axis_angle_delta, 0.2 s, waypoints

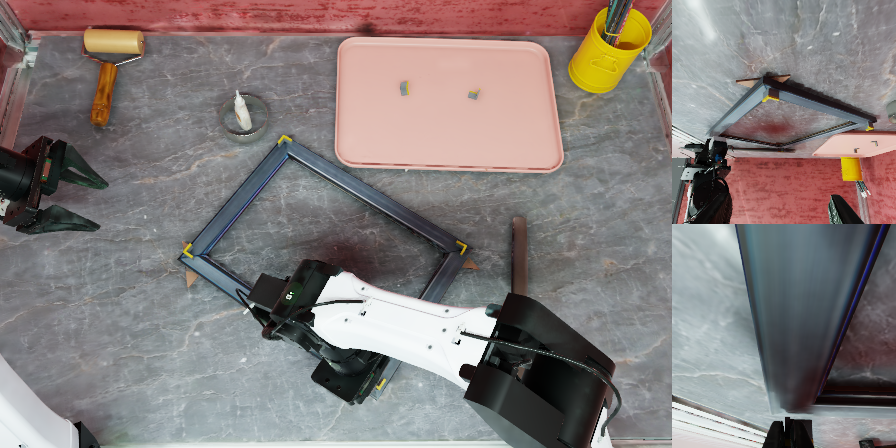R 132 -44 35, -21 -31 -93, 83 -56 0, 2. L 340 322 151, -1 -66 -75, 100 0 -1, 54. Camera 15 13 836, 40 -1 -92, 0 -100 1

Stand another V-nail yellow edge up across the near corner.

right position: 0.2 0.1 -0.3; rotation: 0.12 -0.24 0.96 0.2; gripper: 0.0
left position: 0.0 0.0 0.0; rotation: -0.79 0.35 -0.51 0.3; gripper: 5.3
